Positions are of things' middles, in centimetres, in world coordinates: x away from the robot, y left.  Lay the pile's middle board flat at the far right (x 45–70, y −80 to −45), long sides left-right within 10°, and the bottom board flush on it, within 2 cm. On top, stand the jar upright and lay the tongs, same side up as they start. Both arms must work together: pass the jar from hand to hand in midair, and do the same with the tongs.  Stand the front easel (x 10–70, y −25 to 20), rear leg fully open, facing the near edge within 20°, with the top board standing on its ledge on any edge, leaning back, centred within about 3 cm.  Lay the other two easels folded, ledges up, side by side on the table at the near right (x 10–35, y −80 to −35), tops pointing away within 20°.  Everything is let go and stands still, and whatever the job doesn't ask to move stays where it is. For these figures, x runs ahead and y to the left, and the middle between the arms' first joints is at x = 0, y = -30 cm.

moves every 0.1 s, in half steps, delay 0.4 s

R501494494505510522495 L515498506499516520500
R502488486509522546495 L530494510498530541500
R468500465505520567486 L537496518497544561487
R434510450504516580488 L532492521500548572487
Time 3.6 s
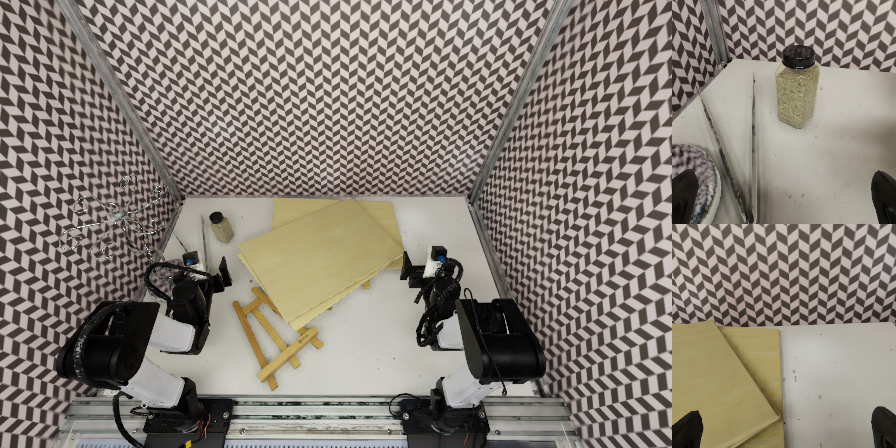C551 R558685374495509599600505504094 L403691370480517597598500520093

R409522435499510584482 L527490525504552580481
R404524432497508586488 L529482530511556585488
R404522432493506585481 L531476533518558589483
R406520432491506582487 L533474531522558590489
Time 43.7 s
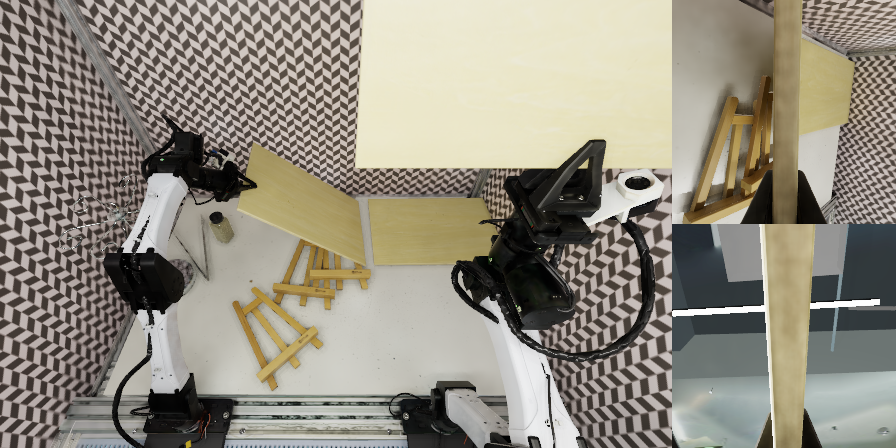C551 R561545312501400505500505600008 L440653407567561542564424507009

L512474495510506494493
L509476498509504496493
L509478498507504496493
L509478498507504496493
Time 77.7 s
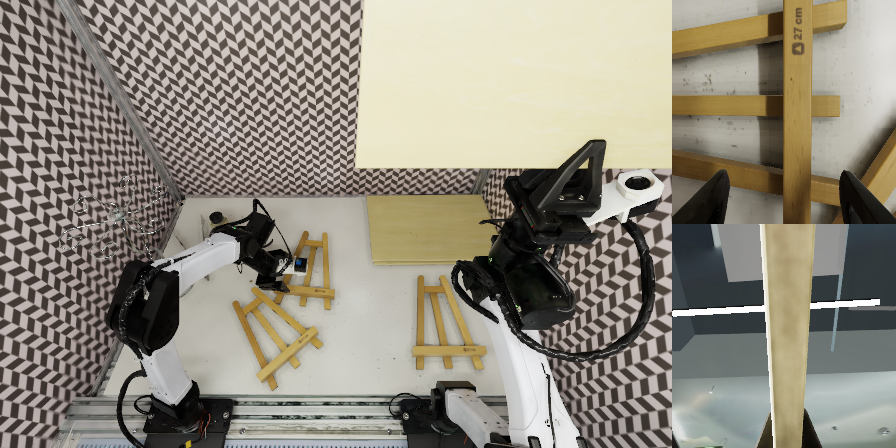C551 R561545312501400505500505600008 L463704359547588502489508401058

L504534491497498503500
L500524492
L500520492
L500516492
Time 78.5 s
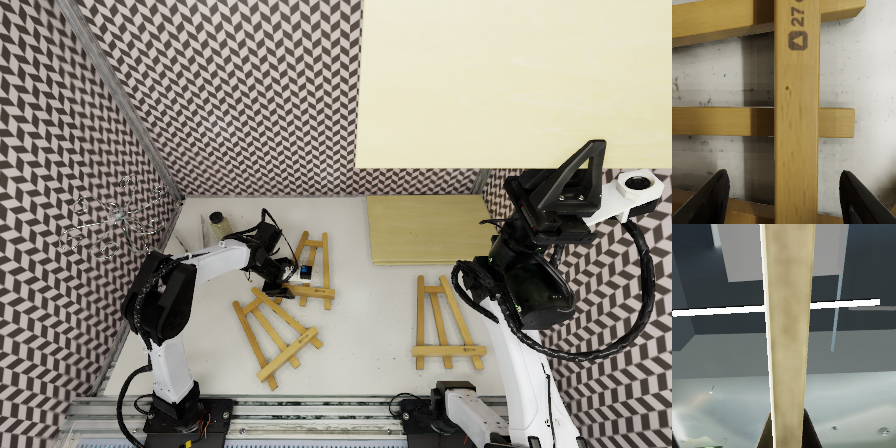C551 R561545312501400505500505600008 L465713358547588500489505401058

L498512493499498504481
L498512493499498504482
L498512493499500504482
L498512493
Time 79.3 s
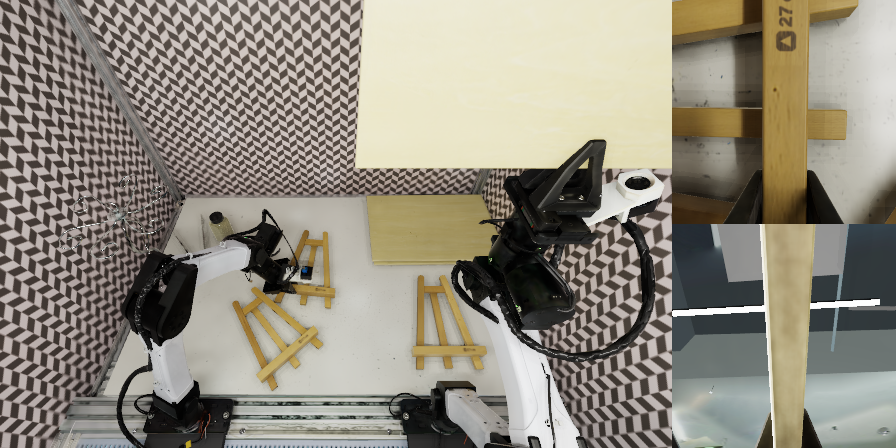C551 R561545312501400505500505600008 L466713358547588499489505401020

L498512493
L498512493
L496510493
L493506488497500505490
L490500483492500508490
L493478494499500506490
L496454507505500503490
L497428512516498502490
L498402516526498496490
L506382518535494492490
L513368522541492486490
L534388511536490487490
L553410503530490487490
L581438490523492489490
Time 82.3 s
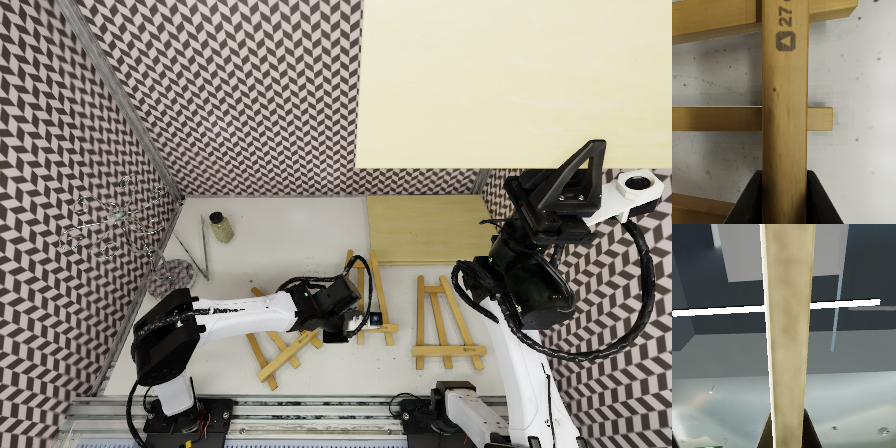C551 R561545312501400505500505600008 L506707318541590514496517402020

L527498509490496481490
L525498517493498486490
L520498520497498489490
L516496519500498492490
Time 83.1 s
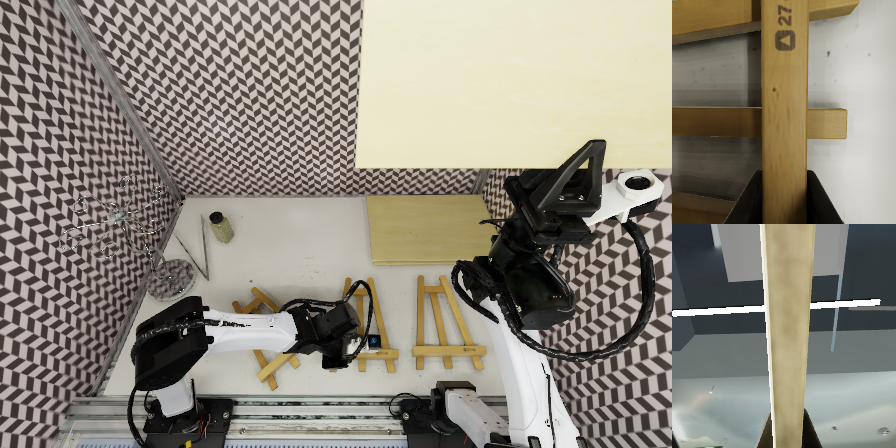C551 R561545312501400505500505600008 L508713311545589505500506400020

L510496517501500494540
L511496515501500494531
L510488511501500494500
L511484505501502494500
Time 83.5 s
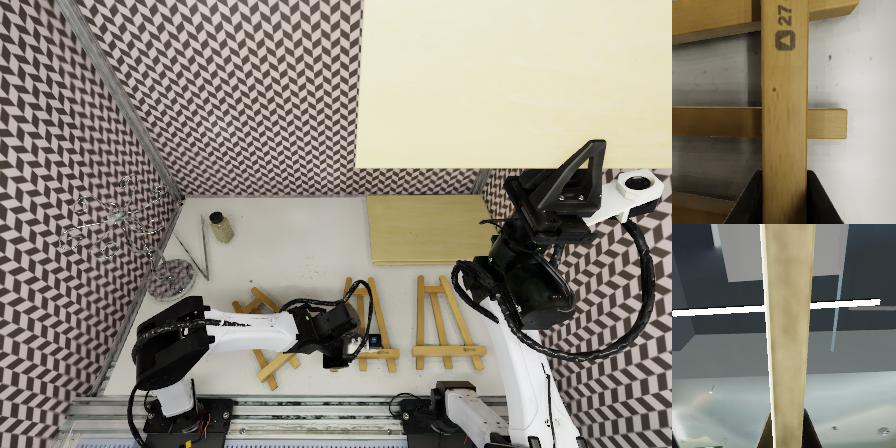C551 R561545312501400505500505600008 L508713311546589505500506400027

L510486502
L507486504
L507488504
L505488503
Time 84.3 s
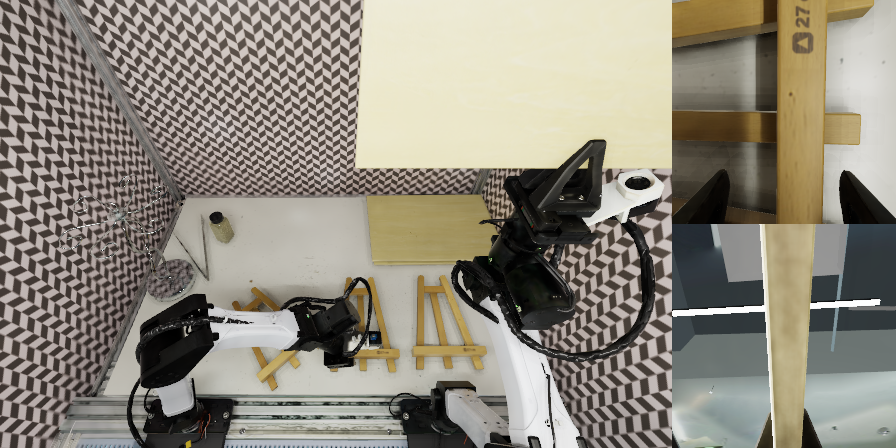C551 R561545312501400505500505600008 L509714313547588505500505400058

L500496500
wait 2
L486494497499500504500
L471492493496500507500
L458470504497490505500
L447452513497480503500
L421450517498458501500
L399460517498440501500
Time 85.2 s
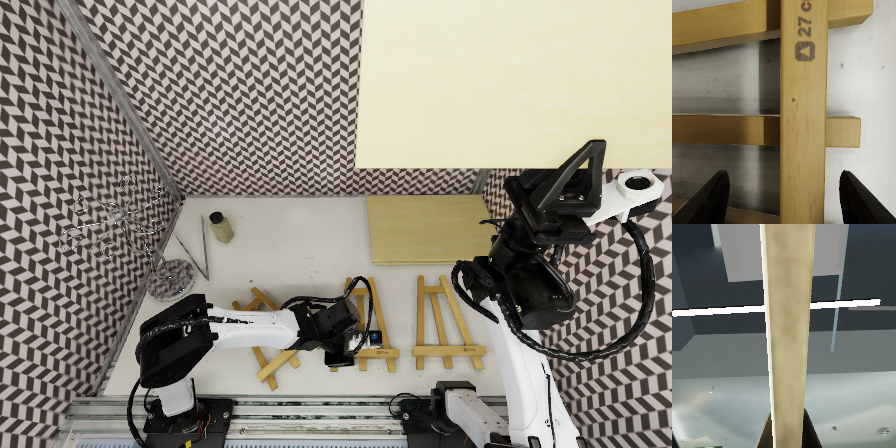C551 R561545312501400505500505600008 L509713313547588505500505400058

L366486507497424503500
L353500503499414504500
L354512498501416502500
L364516498502422499500
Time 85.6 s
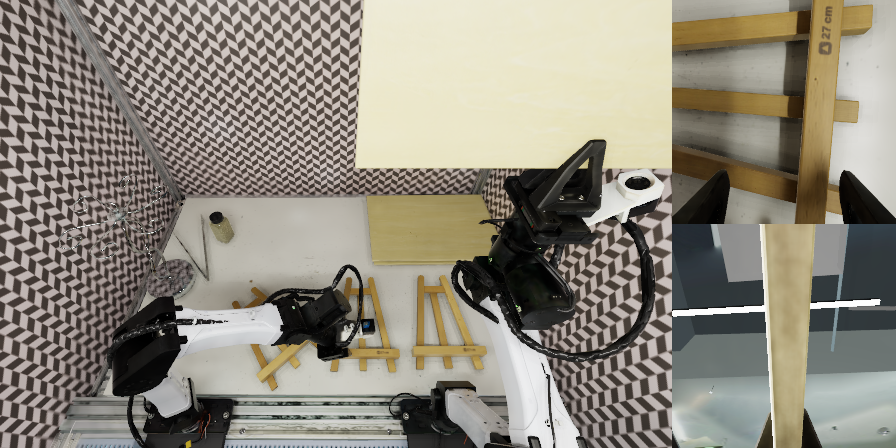C551 R561545312501400505500505600008 L501701315550586512514506401058

L391520497502438499500
L410522496502450499500
L438522499501464502500
L453524498503474505500
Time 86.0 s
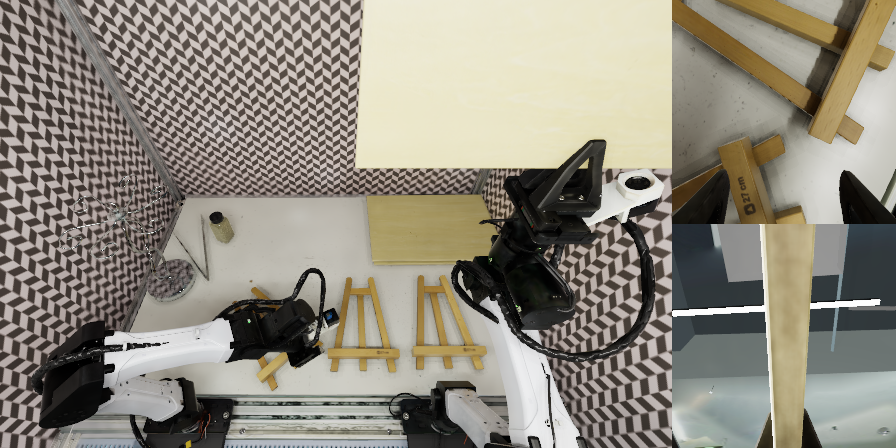C551 R561545312501400505500505600008 L481698314546584530549505413058

L467524502502484507500
L473526499502488509500
L479522501502492509500
L481520501502494509500
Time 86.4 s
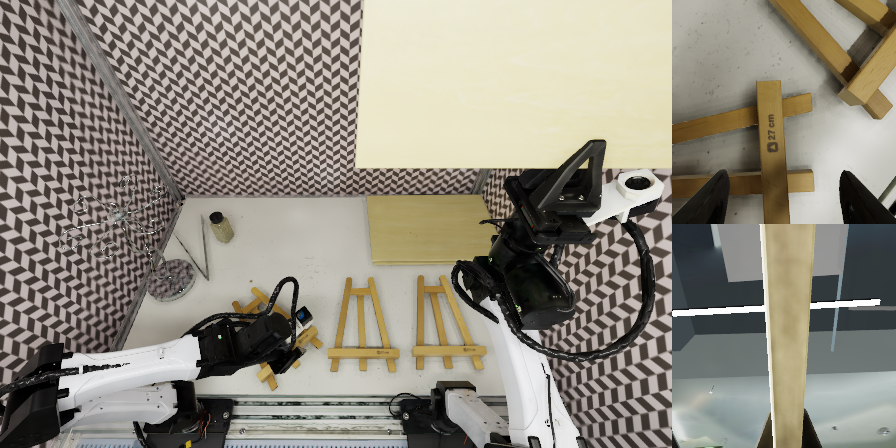C551 R561545312501400505500505600008 L472698314543581539564503423058

L482520499502494509500
L482522499502494509500
L486518498500496508500
L490512499500498506500
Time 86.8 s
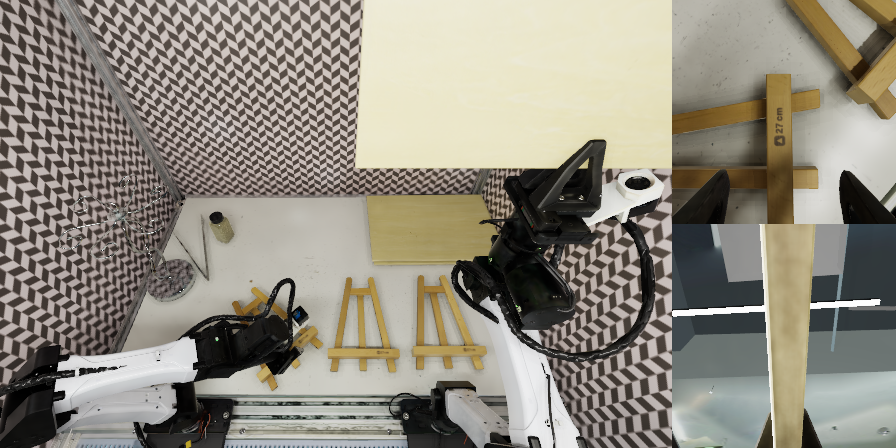C551 R561545312501400505500505600008 L471698314542581540566503425058

L496506501
L498506500
L498506500
L499504498
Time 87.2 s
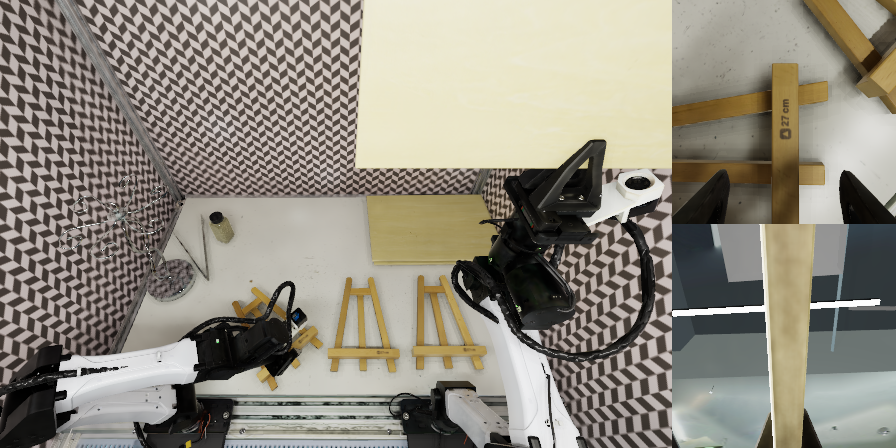C551 R561545312501400505500505600008 L469700314539582542567505426058

hold
hold
hold
hold
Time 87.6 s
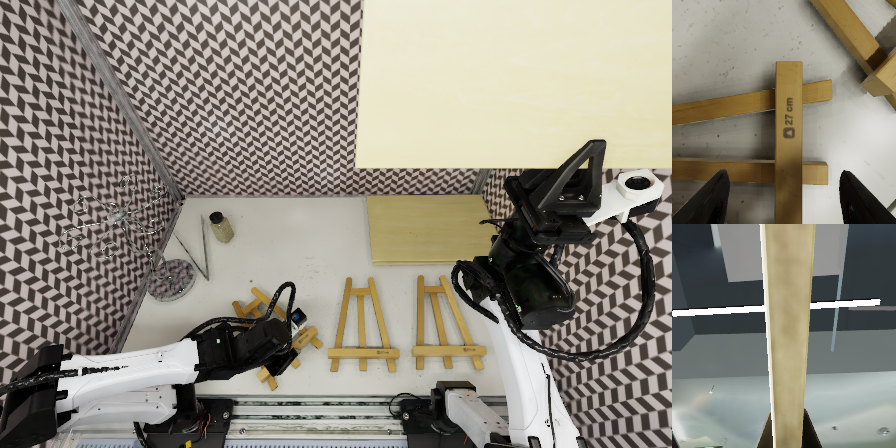C551 R561545312501400505500505600008 L469700314538582542568506427058

L513500505502500492500
L526500511505502487500
L531514516505502487500
L532524519505502487500
L528534520502500490500
L522540518502502492500
L518534517502500492500
L515530514500502494500
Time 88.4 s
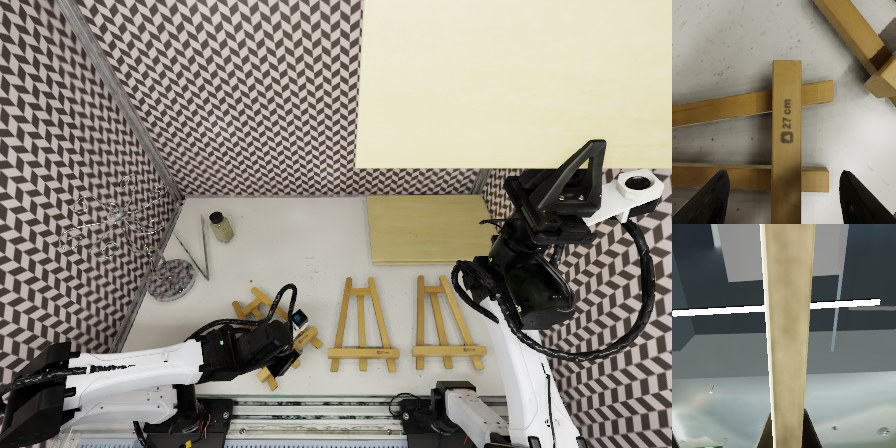C551 R561545312501400505500505600008 L470705314539582542568506426058

L515518512500502494500
L516510510500502494500
L515502508502502492500
L513496505502502492500
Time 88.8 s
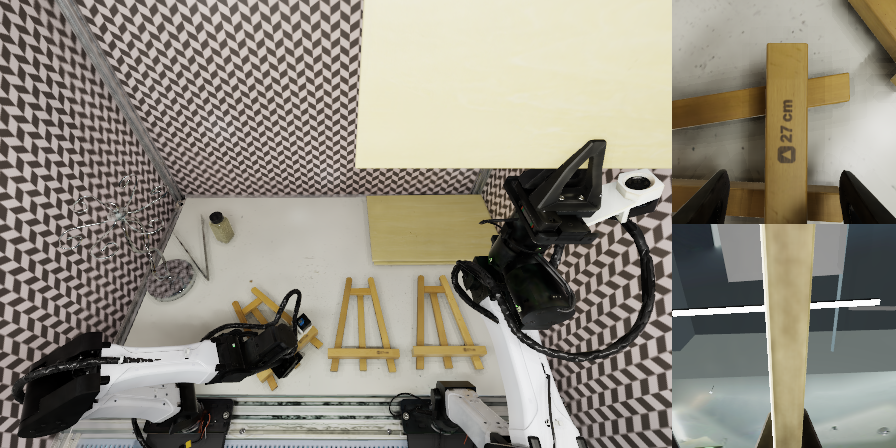C551 R561545312501400505500505600008 L470713315536583542568507427058

L511494505501502494500
L511492505501502494500
L511494505501502494460
L511492505501502494460
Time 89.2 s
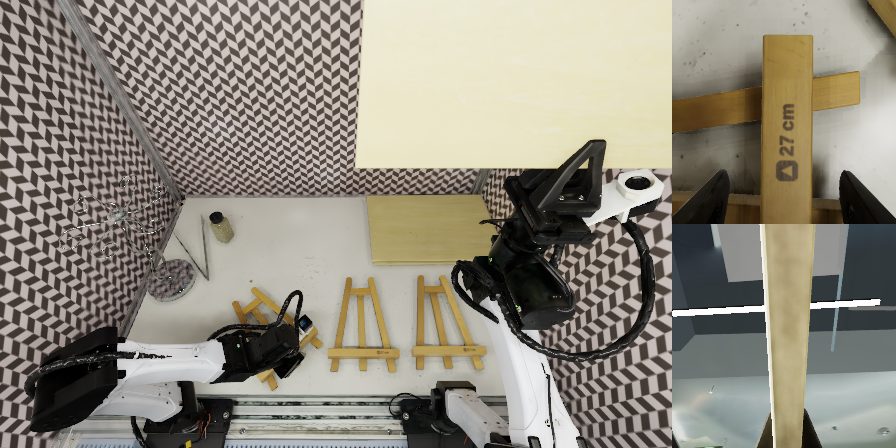C551 R561545312501400505500505600008 L470716316537583542568507427058

L507494504499502496460
L505496503499502498480
L505496503499502498481
L506496501500500498481
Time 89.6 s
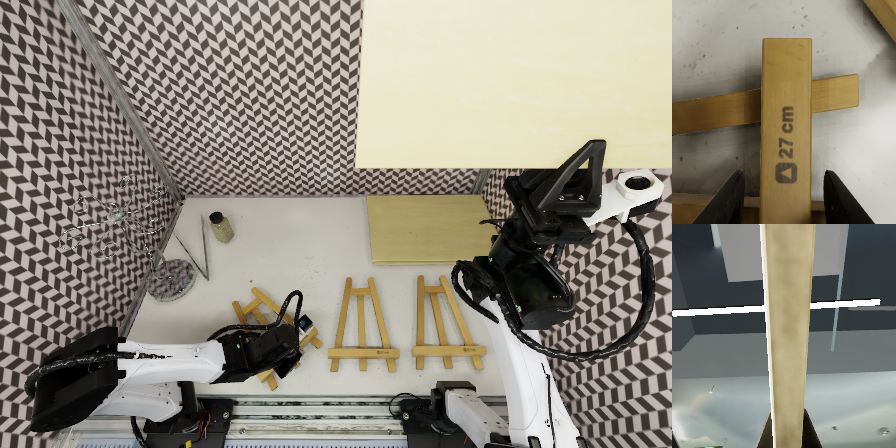C551 R561545312501400505500505600008 L471715316538583542568506427021

L504496501
L504496501
L504496501
L504496501
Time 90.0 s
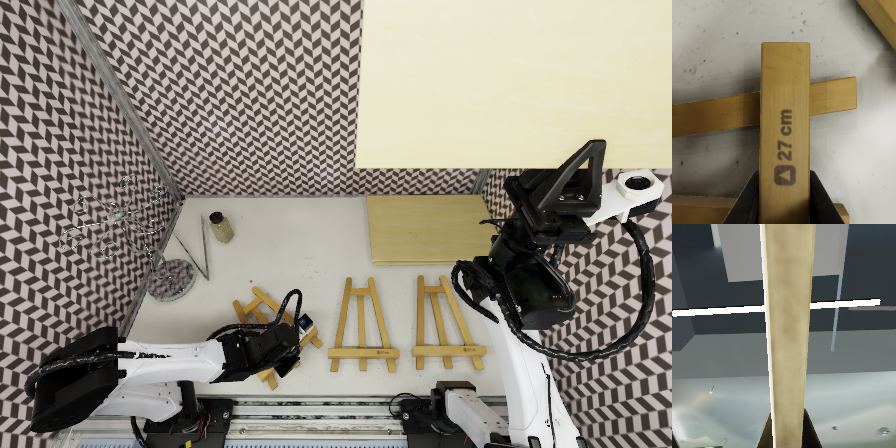C551 R561545312501400505500505600008 L471715317538583542568506427021

L504496501
L504498501
L504498501
L504496501
L504498501
L504496501
L504498501
L504498501
L504498501
L501498502
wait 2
L484498492494502509490
L465498483489502518490
L469466486489504518490
L475432494493504513490
L489400501495508505490
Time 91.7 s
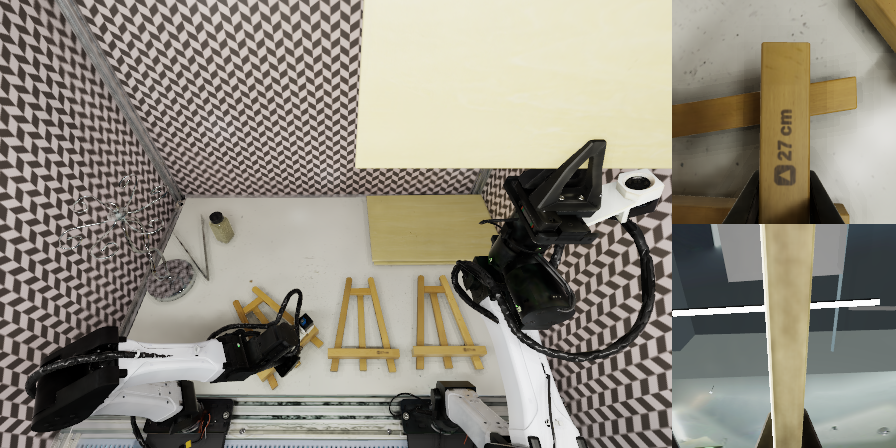C551 R561545312501400505500505600008 L471715317538583542568506427021

L498388501496514501490
L490396508489518501490
L484404513484520500490
L478408529480518499490
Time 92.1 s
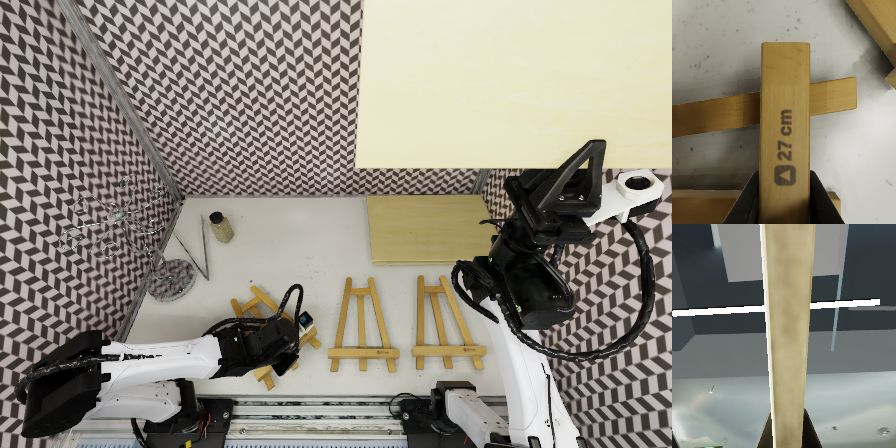C551 R561545312501400505500505600008 L472706316538585537567503425021

L480406536477518494490
L488410540476520490490
L492418537474520487490
L494436523470524486490
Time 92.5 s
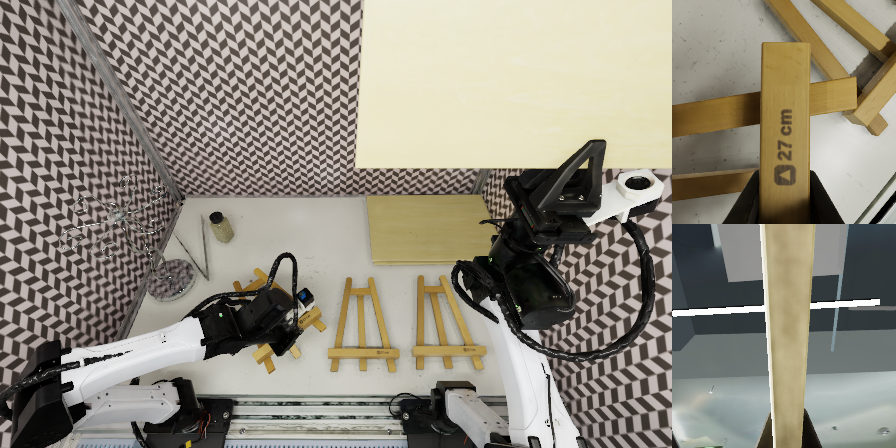C551 R561545312501400505500505600008 L474687322545583532564495423021

L495448513469526484490
L494460507465526483490
L493466502463526482490
L495464503464524480490
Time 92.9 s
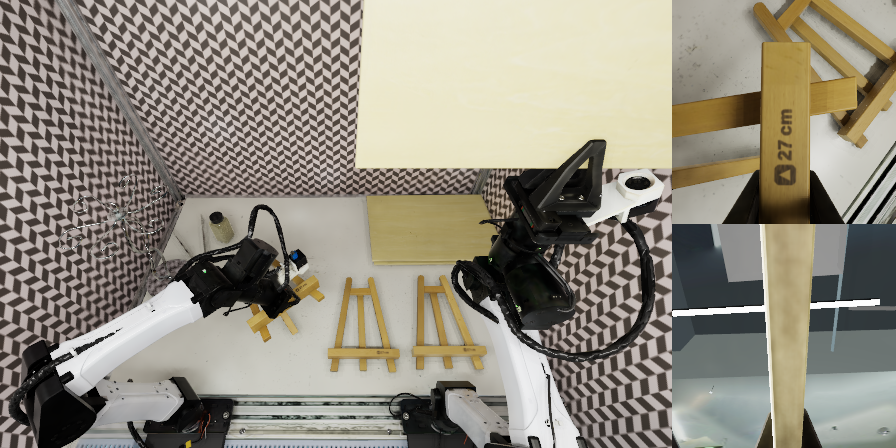C551 R561545312501400505500505600008 L473671335553582524562482424021

L495462503466522479490
L497462505471520478490
L498462510472518478490
L498468508476516481490
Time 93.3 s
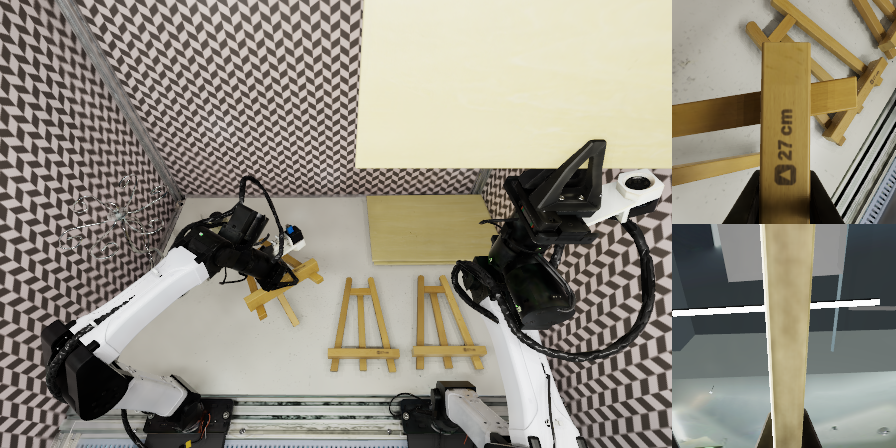C551 R561545312501400505500505600008 L472665342560579508556466424021

L499472506479514484490
L500478494483512487490
L499480487486510488490
L499484479490508491490
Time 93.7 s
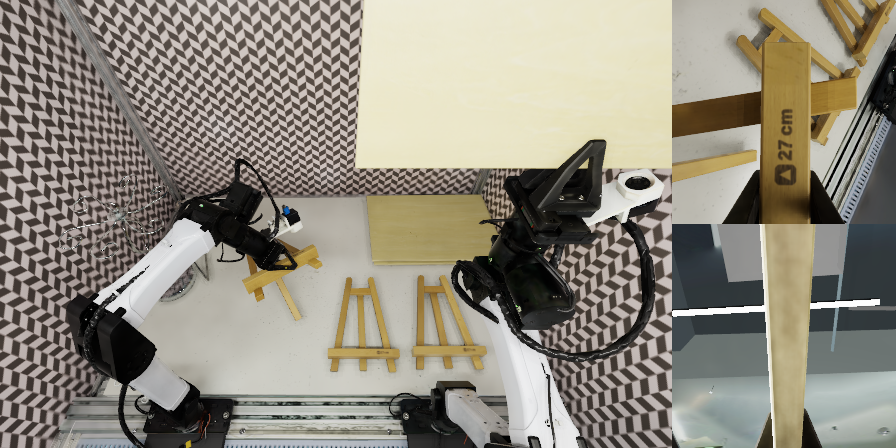C551 R561545312501400505500505600008 L472660350567574498549454426021

L498488477490506491490
L498490477491506494490
L499490479491506494490
L499490479491506494490
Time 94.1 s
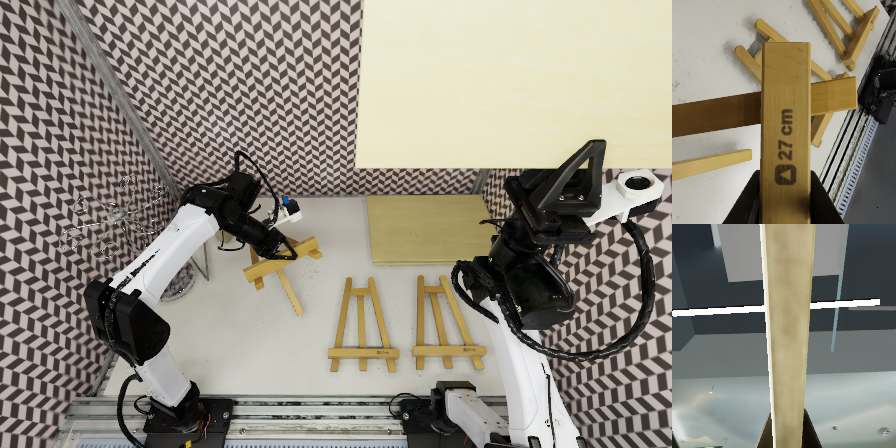C551 R561545312501400505500505600008 L472659353569572494546450427021

L499490479493506494490
L498492483493504494490
L499494487495504497490
L500496492
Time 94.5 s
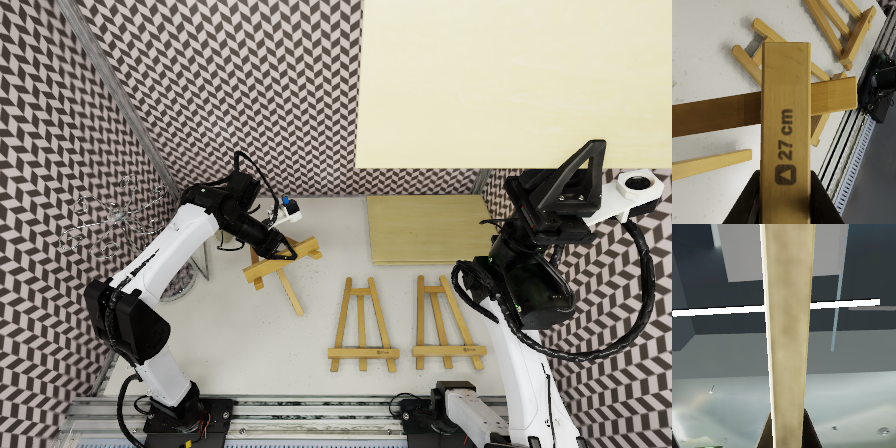C551 R561545312501400505500505600008 L472659352570572493545449427021

L501496496
hold
hold
hold
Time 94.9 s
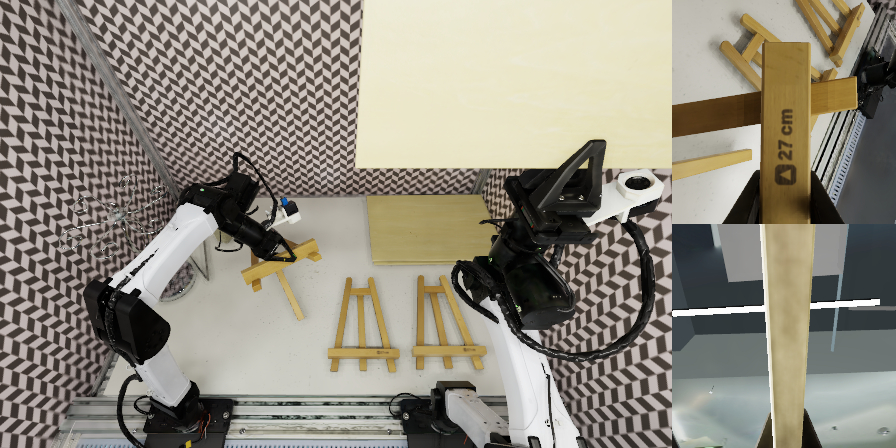C551 R561545312501400505500505600008 L472658350571570489543445428021

hold
hold
hold
hold
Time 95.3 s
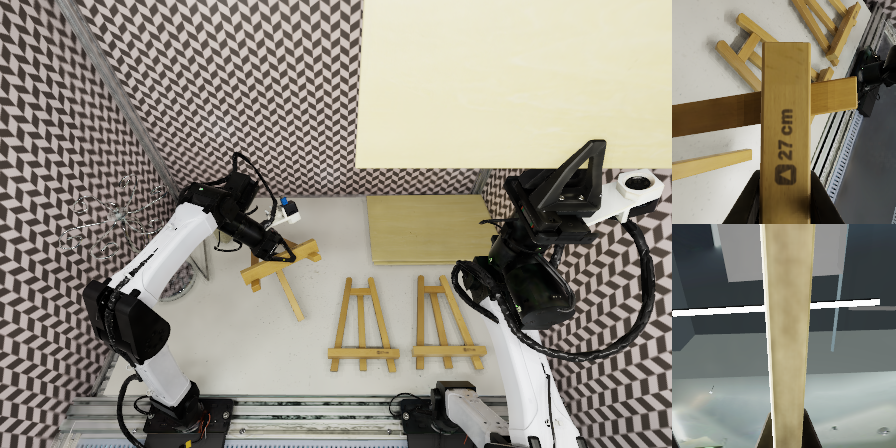C551 R561545312501400505500505600008 L472657350571569489542445428021

hold
L488504505512506511490
L477508511521514522490
L478494544542522529490
L481480574558526533490
L492472603575528532490
L497472615585528532490
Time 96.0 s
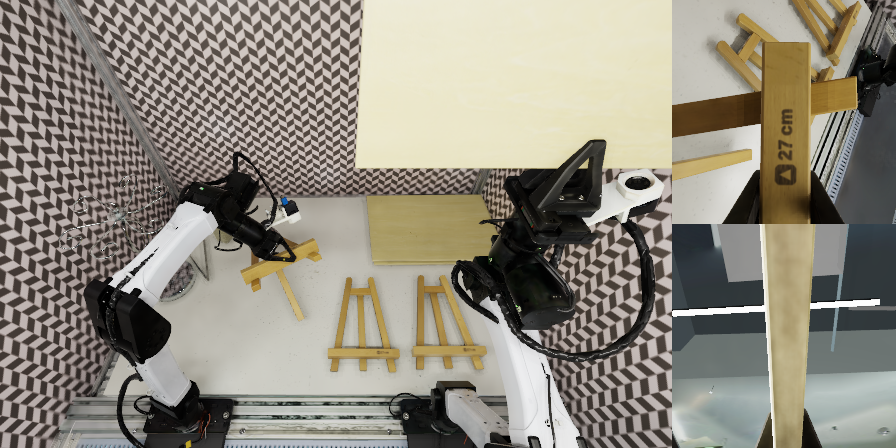C551 R561545312501400505500505600008 L471657350570571490542448425021

L505480619591528532490
L511484627596528529490
L514492630599528523490
L516496632604526521490
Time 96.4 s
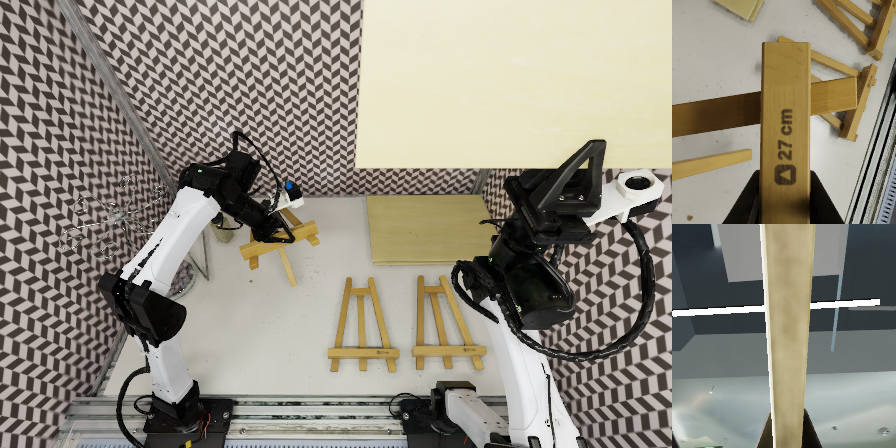C551 R561545312501400505500505600008 L471651365562579506535480409021

L516510624605526517490
L512500613610524514490
L512480606620526506490
L513460609630526498490
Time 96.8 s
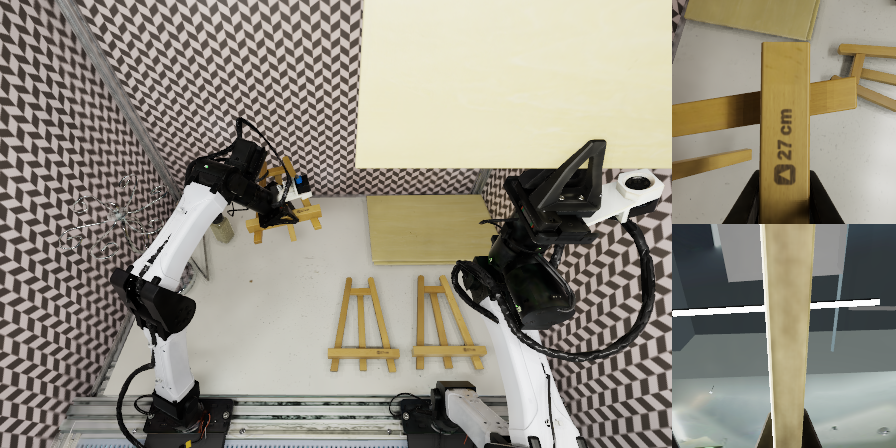C551 R561545312501400505500505600008 L473653380556578527520519404021

L505484600623524494490
L497512592615520494490
L484544577592512495490
L481564565575508497490
